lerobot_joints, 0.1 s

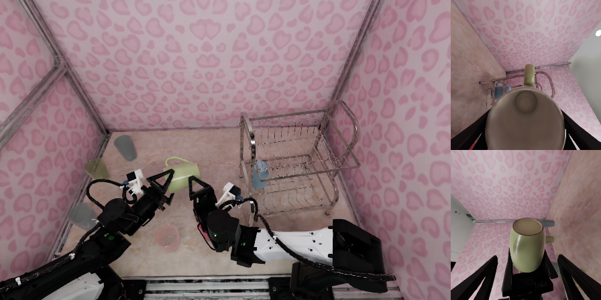R joints 72 75 38 36 44 90, 229 24 268, 88 48 -2, -2 -1 -100, 90. L joints -38 50 19 36 -1 -81, 267 98 266, 79 -60 8, -15 -6 99, 82. Camera -132 -77 875, 64 1 -76, -1 -100 -2
{"right_j1.pos": 72.4, "right_j2.pos": 75.4, "right_j3.pos": 38.4, "right_j4.pos": 35.9, "right_j5.pos": 43.8, "right_j6.pos": 90.4, "right_grip.pos": 96, "left_j1.pos": -37.9, "left_j2.pos": 50.4, "left_j3.pos": 19.5, "left_j4.pos": 36.4, "left_j5.pos": -0.6, "left_j6.pos": -81.1, "left_grip.pos": 87}

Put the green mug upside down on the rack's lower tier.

{"right_j1.pos": 67.8, "right_j2.pos": 79.6, "right_j3.pos": 40.7, "right_j4.pos": 38.9, "right_j5.pos": 36.8, "right_j6.pos": 91.1, "right_grip.pos": 97, "left_j1.pos": -37.9, "left_j2.pos": 50.4, "left_j3.pos": 19.5, "left_j4.pos": 36.4, "left_j5.pos": -0.6, "left_j6.pos": -81.1, "left_grip.pos": 44}
